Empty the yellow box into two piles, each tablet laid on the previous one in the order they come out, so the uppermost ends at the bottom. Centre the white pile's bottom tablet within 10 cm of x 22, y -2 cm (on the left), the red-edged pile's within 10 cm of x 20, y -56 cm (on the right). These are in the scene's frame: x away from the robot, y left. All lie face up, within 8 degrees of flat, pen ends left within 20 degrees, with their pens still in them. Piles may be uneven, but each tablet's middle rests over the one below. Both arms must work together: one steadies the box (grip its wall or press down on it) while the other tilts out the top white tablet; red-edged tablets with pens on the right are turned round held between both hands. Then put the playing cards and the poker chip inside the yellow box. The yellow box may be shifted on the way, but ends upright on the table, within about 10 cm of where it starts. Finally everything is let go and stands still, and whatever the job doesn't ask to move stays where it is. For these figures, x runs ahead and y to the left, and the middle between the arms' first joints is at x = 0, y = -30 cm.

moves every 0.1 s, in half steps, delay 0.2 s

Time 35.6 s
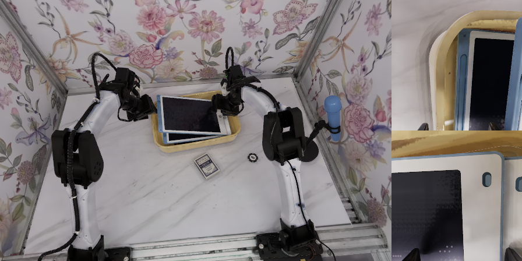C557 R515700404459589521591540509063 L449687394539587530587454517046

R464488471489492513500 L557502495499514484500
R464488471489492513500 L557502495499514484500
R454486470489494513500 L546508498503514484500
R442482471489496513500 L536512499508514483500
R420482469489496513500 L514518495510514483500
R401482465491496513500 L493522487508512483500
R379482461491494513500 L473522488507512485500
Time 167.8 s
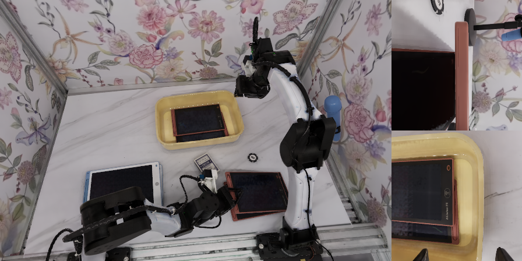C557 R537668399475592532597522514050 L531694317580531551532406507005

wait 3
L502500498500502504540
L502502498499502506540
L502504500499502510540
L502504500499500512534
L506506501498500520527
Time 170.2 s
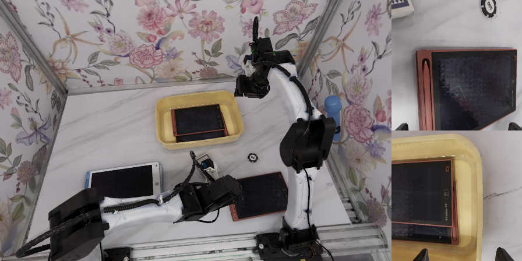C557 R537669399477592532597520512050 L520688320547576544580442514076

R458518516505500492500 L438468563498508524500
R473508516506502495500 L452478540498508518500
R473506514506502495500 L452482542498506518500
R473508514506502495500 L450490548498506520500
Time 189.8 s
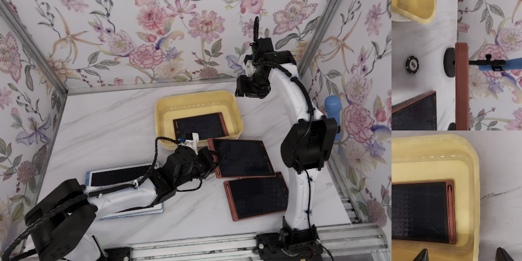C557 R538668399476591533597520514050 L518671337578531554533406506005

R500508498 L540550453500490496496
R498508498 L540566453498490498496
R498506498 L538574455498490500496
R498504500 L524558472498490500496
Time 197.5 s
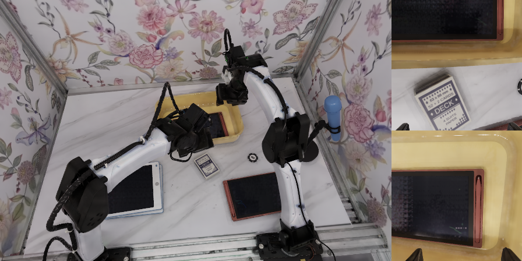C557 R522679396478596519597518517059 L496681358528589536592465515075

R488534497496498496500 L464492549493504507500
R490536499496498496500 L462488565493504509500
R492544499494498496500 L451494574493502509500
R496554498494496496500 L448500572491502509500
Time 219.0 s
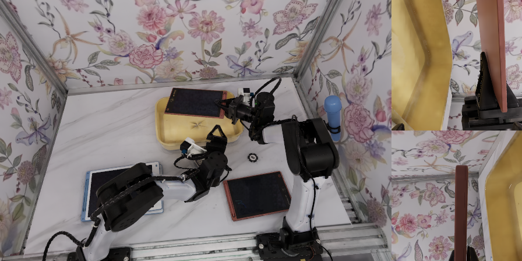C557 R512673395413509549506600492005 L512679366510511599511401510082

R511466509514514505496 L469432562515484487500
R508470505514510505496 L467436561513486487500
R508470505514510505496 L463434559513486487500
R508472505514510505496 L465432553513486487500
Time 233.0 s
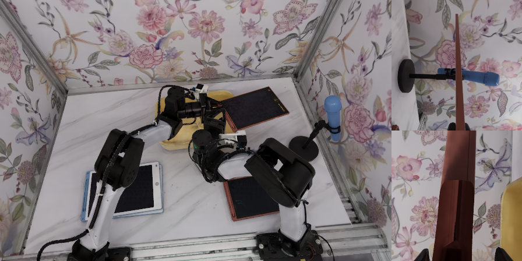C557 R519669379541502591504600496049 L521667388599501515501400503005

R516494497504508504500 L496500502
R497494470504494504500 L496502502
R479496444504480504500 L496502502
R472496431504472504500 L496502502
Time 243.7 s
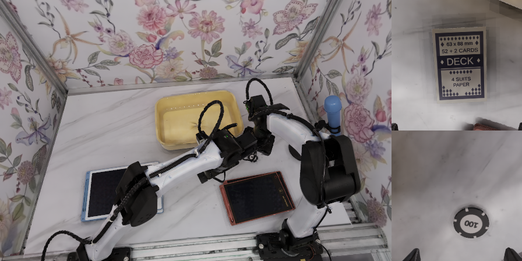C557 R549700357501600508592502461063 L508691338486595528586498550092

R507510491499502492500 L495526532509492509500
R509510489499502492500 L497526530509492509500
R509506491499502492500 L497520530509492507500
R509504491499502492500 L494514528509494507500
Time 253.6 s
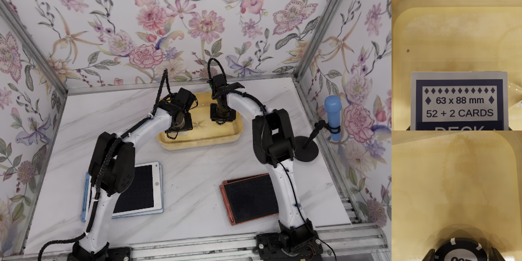C557 R520709400498597526600503500039 L476701389498590544599495514061

R492500503 L507542515
R496500502 L505540512
L505534512
L505528512
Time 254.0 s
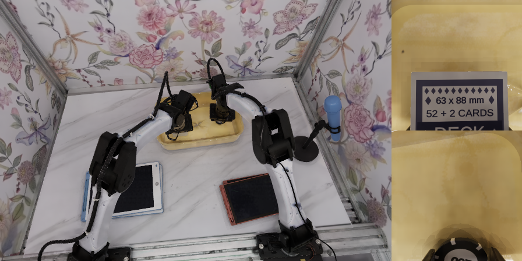C557 R520709401497596526600503501039 L476703389498589545599495514061

R500496502 L505524510
R500496502 L505524510
R500496502 L503522508
L501514506
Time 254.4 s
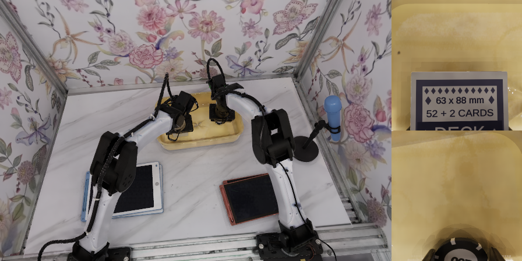C557 R519709401497596526600503501039 L477705390499589546599494514061

L502504504
L500496502
L500496502
L498496500
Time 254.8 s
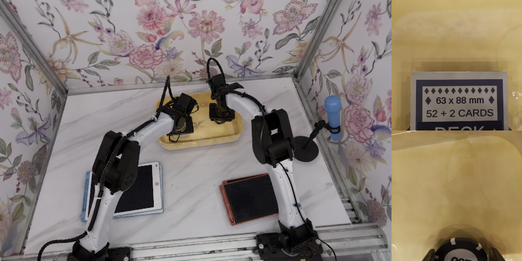C557 R519709401497596527600503501039 L477707391499589546599495513061

L498496500
L498496500
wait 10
R500500500500500500518 L500498498500500500519
R500500500500500500518 L500498498500500500519
R500500500500500500513 L500498498500500500514
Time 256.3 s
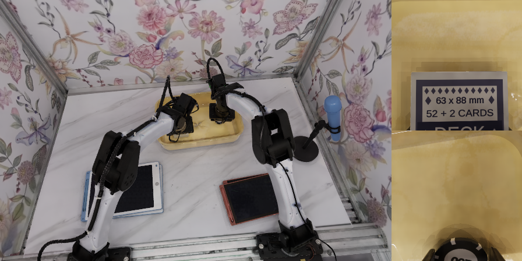C557 R519709401497596527600503501042 L477707391498589546599495513065

hold
hold
hold
R500452500502500500500 L500452498
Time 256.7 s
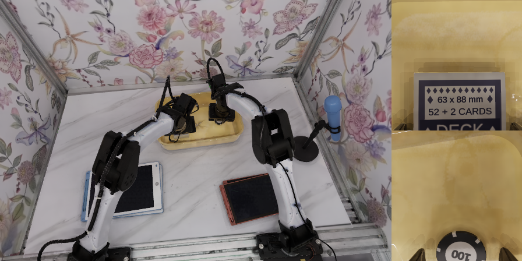C557 R519709401497596527600503501055 L477707391498589546599495513079

R500404500506500501500 L500406498
R502362498508500501500 L500360500
R507342491508500501500 L500328502
R535338471 L472336476
R560342453500500498500 L446362449
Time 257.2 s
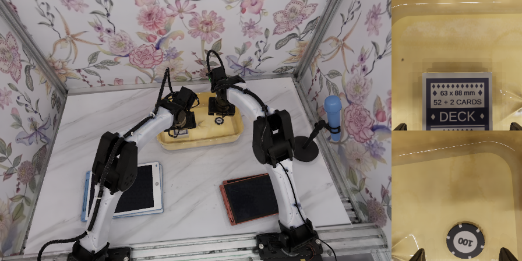C557 R518698403496596529600504501055 L477697392498589546599496513079

R573378444 L433412438492500503500
R570408454496500498500 L440450449492500503500
R561438463 L455482460492502501500
R547462468 L471498469492504501500
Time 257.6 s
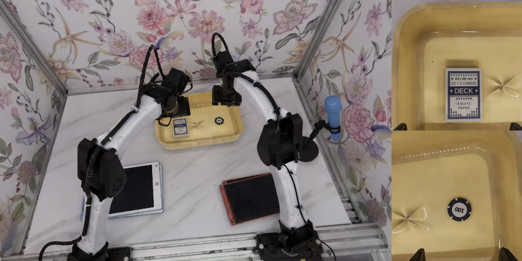C557 R524677398496595530600504501055 L470672387498587549599494514079

R535472469494498499500 L480496476494504499500
R528468474 L485486485
R528462478 L487480487
R528458482 L487480487
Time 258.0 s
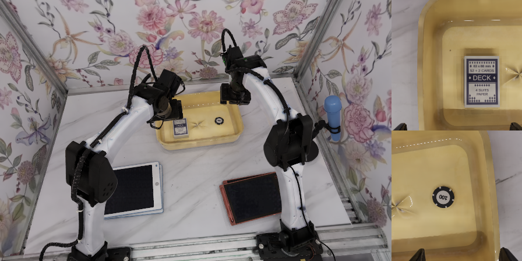C557 R529676395497597525600503501055 L466673383496589546599497514079

R528456482 L489482487
R528458480 L489484487
R523464484 L493486491
R517468487 L495488494
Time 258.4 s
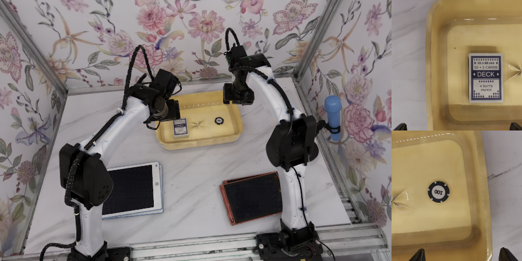C557 R532674394497597525600503502055 L464671381496589546599497513079

R513472489 L498490498
R511474489 L498492496
R511474489 L498494496
R511474489 L498492496
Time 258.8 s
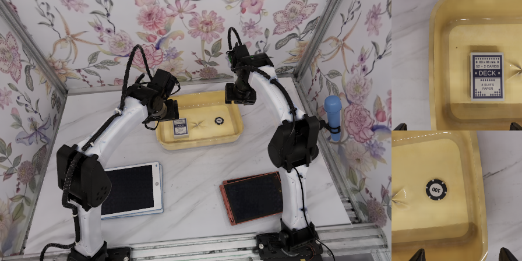C557 R533674394497597525600503502055 L463671381497588547599497513079

R511474493 L498494498
R508480497 L500494498
R504494500
R500506500
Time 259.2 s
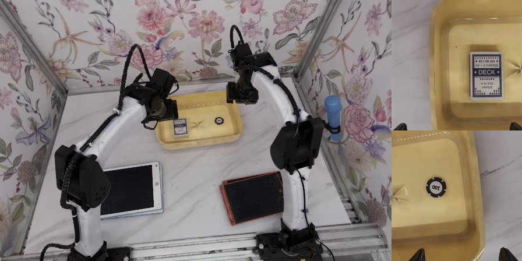C557 R534670392496596528600504502055 L463670380498589546599495513079

R498510500
R498510500
R498506502
R498504502
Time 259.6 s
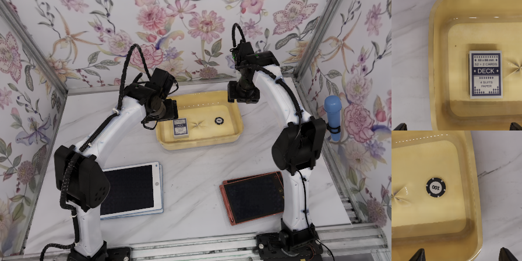C557 R534669392496596527600504502055 L463670380499589546599495513079

R498504502
R498504502
R498504502
R498504502
R498504502
R500504502
R500504502
R500504502
R500504502
R500504502
R500504502
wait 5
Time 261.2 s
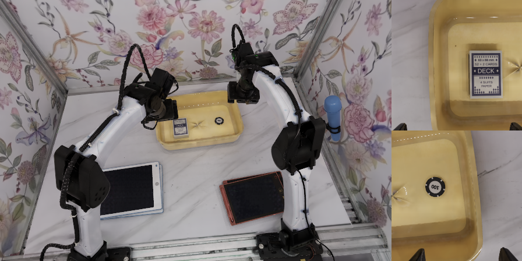C557 R534670392496596527600504502055 L463670380499589546599495513079

hold
hold
hold
hold
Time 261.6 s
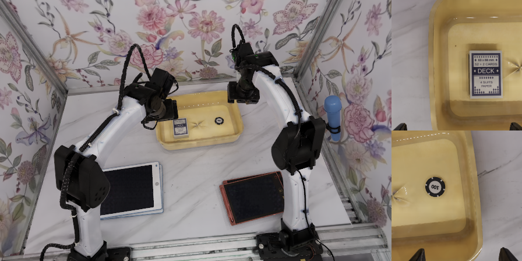C557 R534670392496596527600504502055 L463670380499589546599495513079

hold
hold
hold
hold
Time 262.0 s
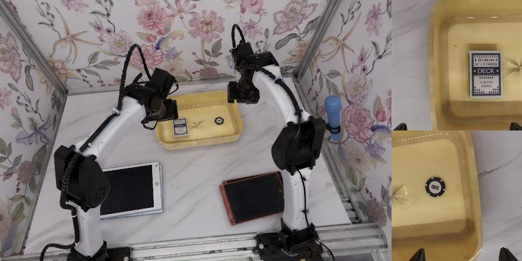C557 R534670392496596527600504502055 L463670380499589546599495513079

hold
hold
hold
hold
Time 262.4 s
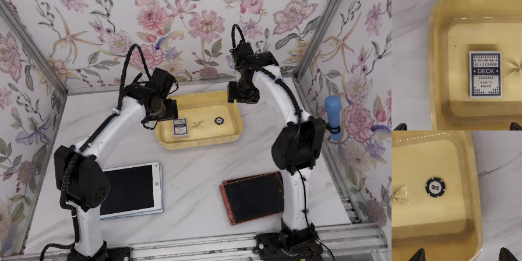C557 R534670392496596527600504502055 L463670380499589546599495513079

done
